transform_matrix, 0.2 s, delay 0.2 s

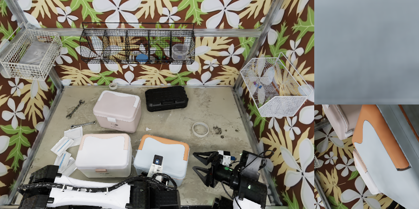R 155 -204 209, 55 74 -38, -51 -6 -86, 63. L 123 -56 141, 68 -16 -72, -25 -97 -1, 56. Camera -106 -59 876, 63 0 -78, 0 -100 0
right matrix: 0.659 -0.508 0.555 0.155 -0.670 -0.061 0.740 -0.204 -0.342 -0.859 -0.380 0.209; gripper: 0.063
left matrix: 0.691 -0.246 0.679 0.123 -0.184 -0.969 -0.164 -0.056 0.699 -0.012 -0.715 0.141; gripper: 0.056

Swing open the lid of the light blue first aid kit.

right matrix: 0.661 -0.508 0.553 0.155 -0.669 -0.063 0.741 -0.204 -0.341 -0.859 -0.381 0.209; gripper: 0.064
left matrix: 0.687 -0.238 0.686 0.126 -0.172 -0.971 -0.164 -0.057 0.706 -0.005 -0.708 0.141; gripper: 0.043
